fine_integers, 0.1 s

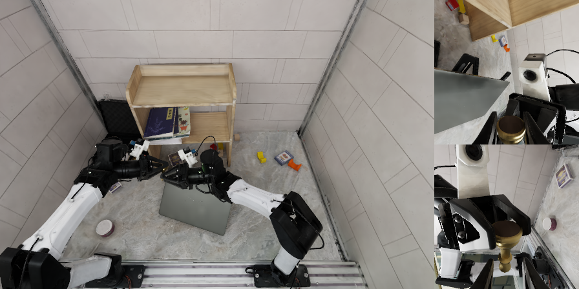R 262 114 280, 1 99 -12, 17 -12 -98, 31. L 305 126 290, 36 -86 -36, -15 -44 89, 27. Camera -120 -64 909, 65 -1 -76, 0 -100 0
26243,11387,28040,-16874,-1379,-1345,3086,30547,12641,28966,19673,822,4684,2686

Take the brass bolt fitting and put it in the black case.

26146,6672,28891,-16846,-1424,-1339,3242,29671,14942,29761,19712,799,4699,2081
